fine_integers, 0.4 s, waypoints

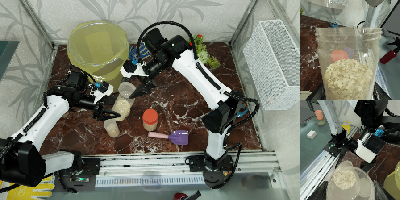R 220 52 317, -38 78 -49, 89 45 3, 66. L 187 101 217, -12 -94 -31, -95 2 31, 64. Camera -127 -12 887, 46 -2 -89, -3 -100 1
22031,5182,31713,-11132,-18449,-6852,6646,18676,10063,21711,15173,-12412,7521,6356

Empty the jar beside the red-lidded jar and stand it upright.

21490,4698,31197,-11306,-17889,-6134,2572,18668,10056,21733,15159,-12405,7523,2308
